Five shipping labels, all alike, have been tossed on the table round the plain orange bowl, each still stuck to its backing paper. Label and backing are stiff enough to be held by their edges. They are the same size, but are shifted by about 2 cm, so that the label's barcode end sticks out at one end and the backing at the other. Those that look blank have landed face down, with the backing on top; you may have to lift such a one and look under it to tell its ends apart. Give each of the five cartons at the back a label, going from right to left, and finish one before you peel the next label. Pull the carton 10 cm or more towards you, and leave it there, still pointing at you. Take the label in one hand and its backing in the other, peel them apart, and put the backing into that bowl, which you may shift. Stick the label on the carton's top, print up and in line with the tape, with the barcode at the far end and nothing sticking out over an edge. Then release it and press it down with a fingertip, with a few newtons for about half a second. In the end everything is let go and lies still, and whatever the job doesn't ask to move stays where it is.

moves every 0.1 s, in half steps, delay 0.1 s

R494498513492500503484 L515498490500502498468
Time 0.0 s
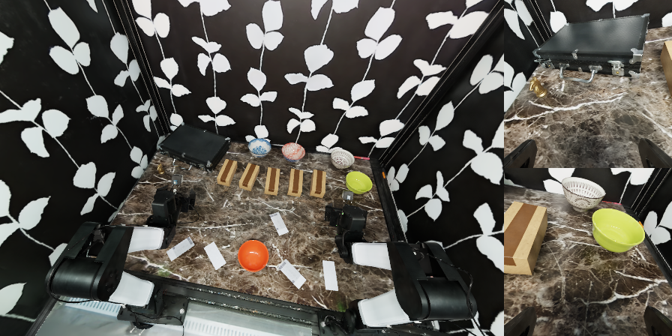C550 R603686357535542583593476473092 L438679372493535593598521500092

R488496526487502508484 L532498481498504498468
R479486546480502513491 L553496464497506496483
R471480559476504518500 L566492454497506494500
R466488558470504519500 L567494447497504492500
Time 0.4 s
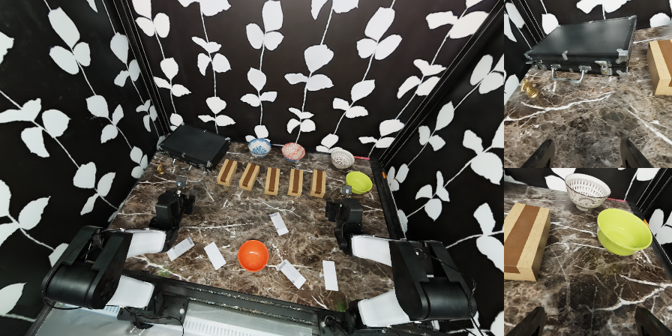C550 R600682364533549581594478474076 L446678368499535594598521494060

R475508532472504514500 L539498462495498493500
R475524524466506515500 L536504460493496495500
R473526524462506516500 L542504457493496495500
R466510546464506518500 L559502449493500495500
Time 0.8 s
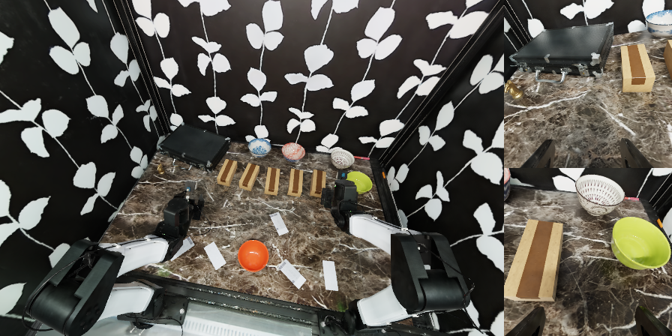C550 R597682372531561573595482475076 L456676362504536593598518489060

R475504532474504514500 L538502460493498495500
R475510522472504516500 L530504461493494495500
R476520518466504517500 L536504458493494495500
R471514533465504520500 L555500451493498495500
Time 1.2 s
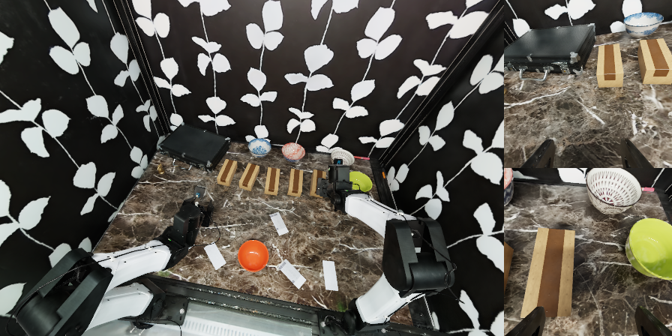C550 R593680380528571565596485475076 L466676356508538592598516485060

R475510522472502514500 L537496464495496495500
R475514510470502515500 L534490471497492494500
R474520504466502517500 L544482469499494492500
R474518516465502520500 L561478460501496492500
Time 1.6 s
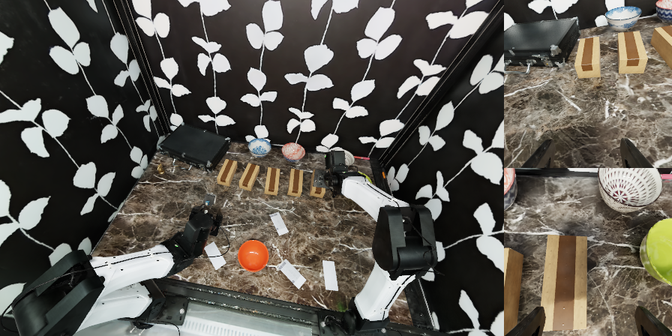C550 R590680386523580556596489476076 L475677348513540591597514480060

R479516507472502514500 L542480473501496494500
R483522496470504515500 L537484474499492494500
R486526490466504515500 L542490469497494494500
R486526500465504520500 L561490460497496494500
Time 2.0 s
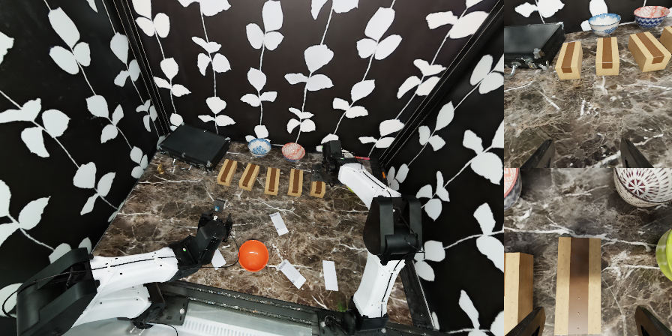C550 R587681390517587546597493476076 L485674342517540590597510477060

R489524494470504515500 L544492471497496496500
R493524483468504515500 L539494474497494496500
R498522476466504515500 L542494469497494496500
R501520482464506518500 L558494459497496496500
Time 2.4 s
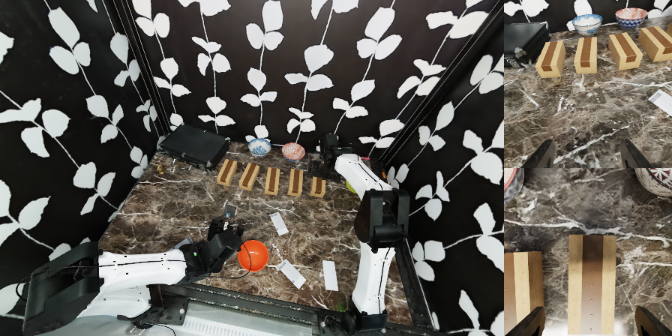C550 R585682391511593535597497477076 L495674336521541589596507473060

R501518480470506515500 L546492469
R500518474475504512500 L539496474499494496500
R499516470481502507500 L533498475500494498500
R499512478488502504500 L540500472500496498500
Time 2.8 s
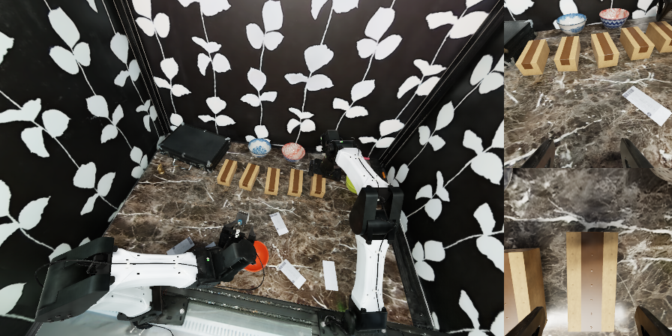C550 R585684390507596526597500476076 L504673330525542587595505471060

R500508488492502503500 L539496474
R503508491494502503500 L528496482502494498500
R503506493 L513496492502494500500
R504506497 L509500493502496500500
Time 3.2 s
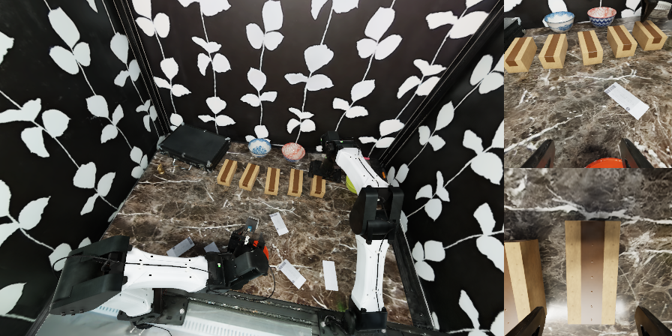C550 R585684389506597524597500475076 L511674326527543586595503468060

L509502495
L513504492502498500500
L515502494
L514498496501498496500
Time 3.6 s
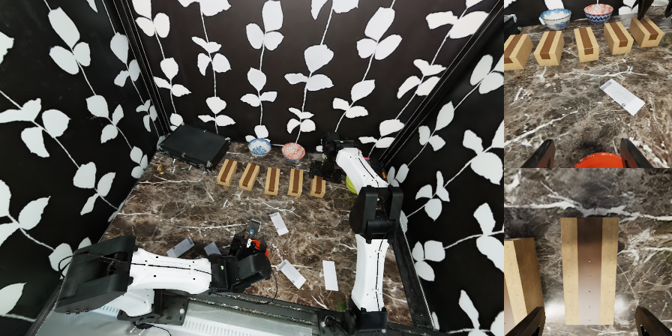C550 R585685388506597522597500475076 L512675324528543586595503467060

L517496495501498494500
L517496495501498494500
L516496496
L510494499
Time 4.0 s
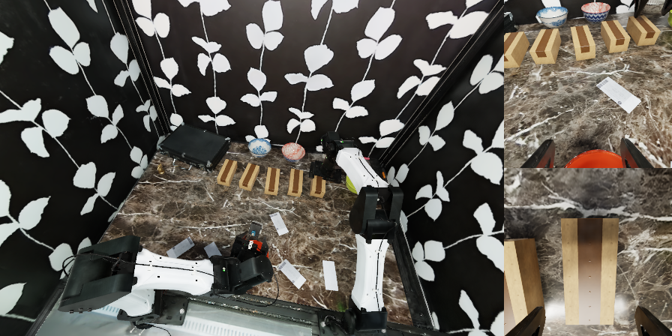C550 R585685388506597523597500475076 L514676323529544585594502467060

L508492501
L506492501
L506492501
L506492501
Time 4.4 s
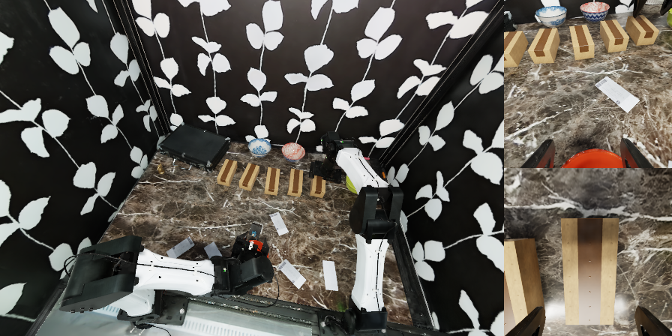C550 R585685388506597523597500475076 L514676323530544585594501467060

L504492501
L500496502
hold
hold
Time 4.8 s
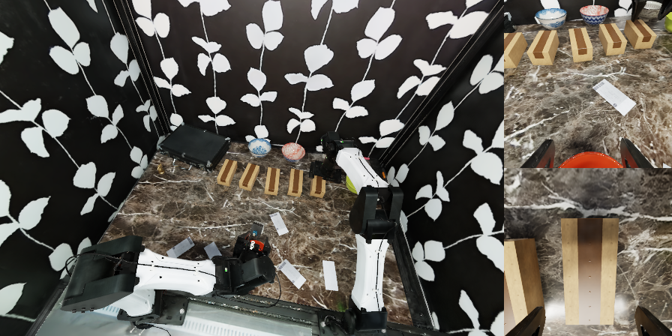C550 R585685388506597523597500475076 L515675323529543586595500468060

hold
hold
hold
R498520500
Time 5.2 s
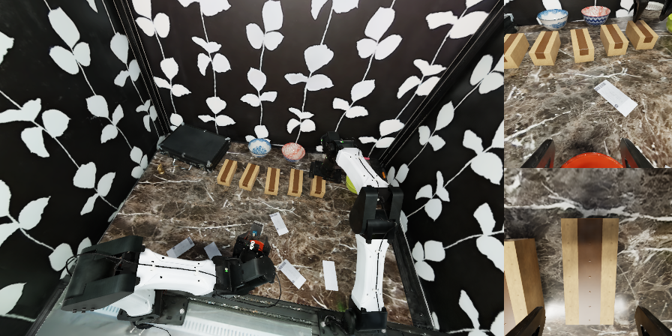C550 R585685388506597523597500475076 L515675323529542586595500468060

R498542500
R500572498
R499592494
R498568500
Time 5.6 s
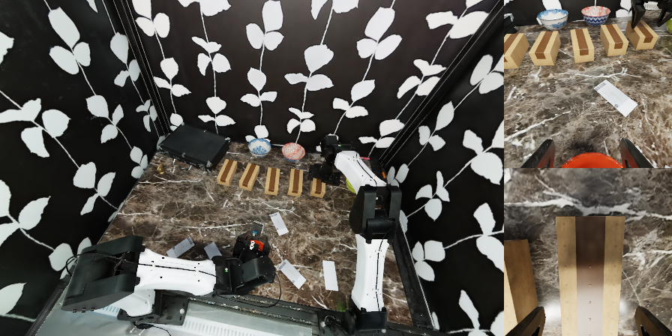C550 R585693388506597522597500475076 L515675323529542586595500468060

R499540504
R499518506
R498504502502500500473
R499502496500500500473
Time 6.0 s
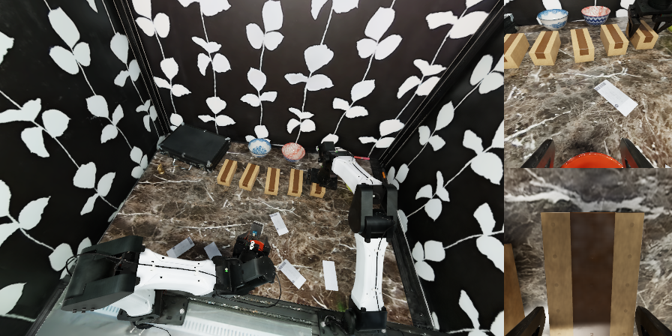C550 R585697389506597524597500475063 L515675323529542586595500468060

R496502476498498498486
R496500462498496500493
R494500432496492501493
R494500406494490499493
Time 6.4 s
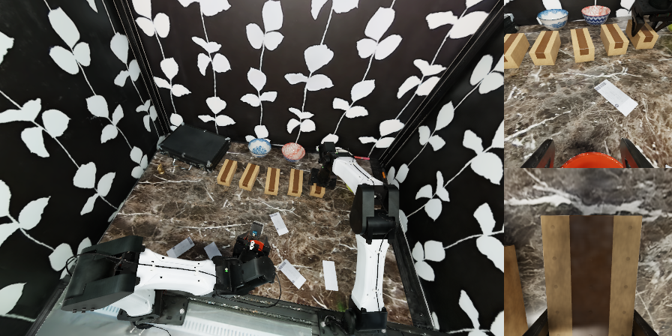C550 R585697387506596526597501475057 L515675323529542586595500468060

R492498408494490499490
R492496408496488499490
R492496406496486499490
R493496414496486501490
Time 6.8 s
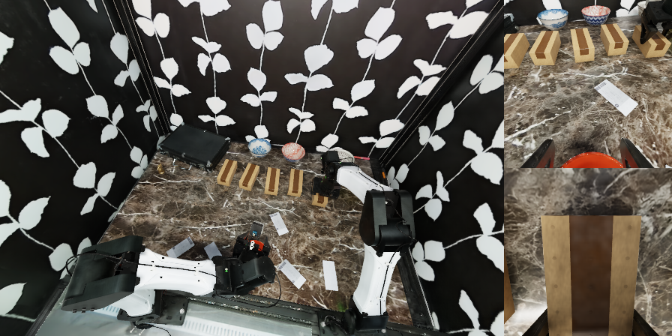C550 R585697376505597525597501477057 L515675323529542586595500468060

R492494410496486501490
R490494408498486500490
R489494413498486498490
R491494439498488498490
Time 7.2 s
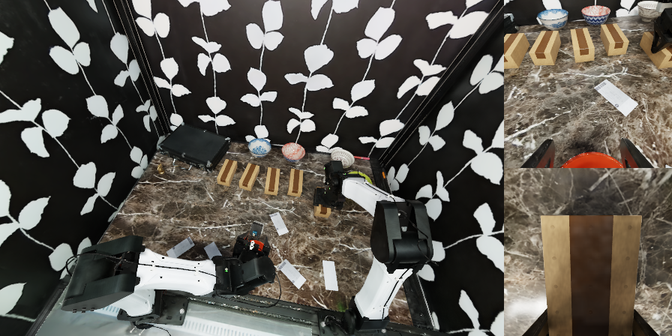C550 R585697361504597524598500481057 L515675323529542586595500468060

R491494469500490500490
R492494487500492500517
R493494493500492500517
R493452493500494500513
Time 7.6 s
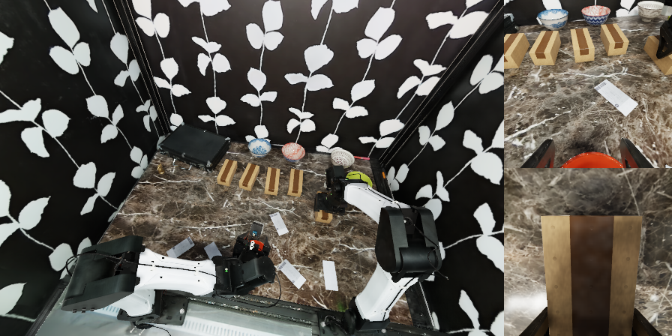C550 R585697359504597524598500482072 L515675323529542586595500468060

R493412497
R465406495496486499500
R436416490494478499500
R439450473490478498500
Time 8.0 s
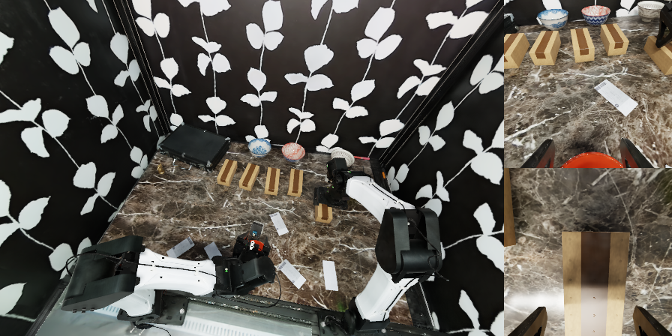C550 R582686362503597525599501486073 L515675323529542586595500468060

R432480464484478498500
R432496466481478497500
R419500474483476496500
R432506478485480496500
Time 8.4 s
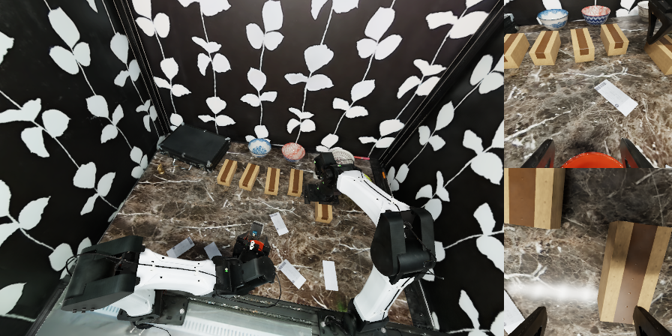C550 R570683360501598520600500498073 L515675323529542586595500468060

R432514476483480496500
R434514478483480496500
R422516481483478496500
R436514479486482498500
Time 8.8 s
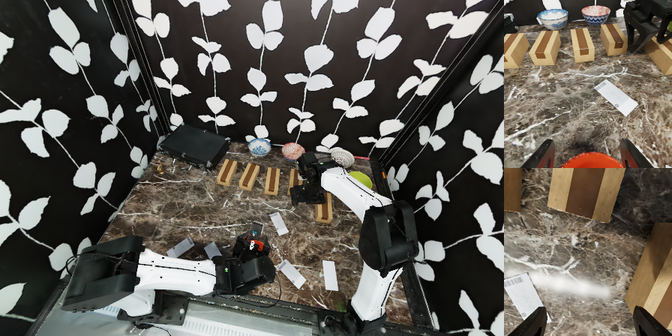C550 R558686360500599514600499509073 L515675323529542586595500468060

R434518476486482498500
R434522476483482496500
R424524479483478496500
R438520479486482498500
